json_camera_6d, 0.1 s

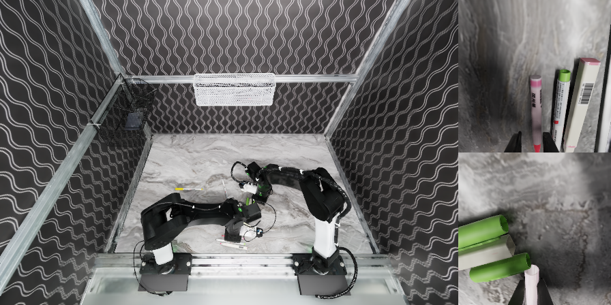R 154 240 947, 1 64 77, 49 -68 55, 10. L 19 356 826, 1 63 78, -14 77 -62, 21. Camera 899, -1 -63 -77
{"right": {"position": [0.154, 0.240, 0.947], "rotation": [-0.871, -0.374, 0.318, 0.491, -0.676, 0.550], "gripper": 0.010}, "left": {"position": [0.019, 0.356, 0.826], "rotation": [0.991, 0.101, -0.093, -0.137, 0.771, -0.622], "gripper": 0.021}}

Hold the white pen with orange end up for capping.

{"right": {"position": [0.153, 0.238, 0.946], "rotation": [-0.871, -0.373, 0.319, 0.491, -0.676, 0.550], "gripper": 0.000}, "left": {"position": [0.019, 0.356, 0.826], "rotation": [0.991, 0.099, -0.092, -0.135, 0.772, -0.622], "gripper": 0.021}}
